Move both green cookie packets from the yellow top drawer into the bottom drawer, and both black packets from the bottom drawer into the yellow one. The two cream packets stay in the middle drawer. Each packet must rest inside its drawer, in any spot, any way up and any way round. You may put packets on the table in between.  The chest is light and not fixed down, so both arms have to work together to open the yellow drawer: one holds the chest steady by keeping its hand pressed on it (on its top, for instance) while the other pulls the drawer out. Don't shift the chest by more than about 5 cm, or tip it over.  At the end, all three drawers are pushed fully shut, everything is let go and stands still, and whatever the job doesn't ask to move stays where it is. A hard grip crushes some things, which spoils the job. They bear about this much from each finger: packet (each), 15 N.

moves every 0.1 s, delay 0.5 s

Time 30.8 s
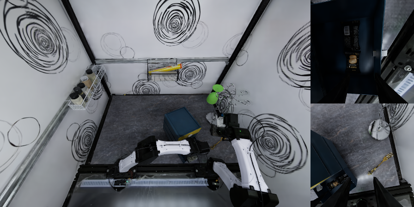C550 R605679335508587549599500483051 L561711308514597517542510410057

L507504486496502498500
L507504486496502498500
L507504486496502498500
L507504486496502498500
L507504486496502498500
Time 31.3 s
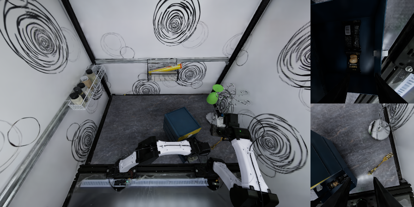C550 R605679335508587549599500483051 L561711308513597519543512410057

L507504486496502498500
L507504486496502498500
L507504486496502498500
L501505500497502498500
L495507513498502499500
L492508517498502499500
L492514521
L494515523
L496511523
L498511523503500499500
L498512522504500499500
L497512521504500500500
L496512520503500500500
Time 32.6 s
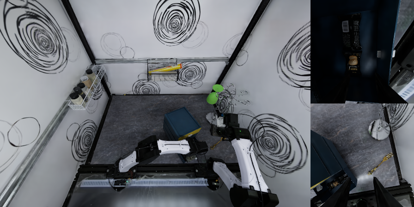C550 R605679335508587549599500483051 L560716309513598515541509409057

L496511518503499501500
L495511517503499501500
L495511516503499501500
L495513515503499501500
L495513515503499501500
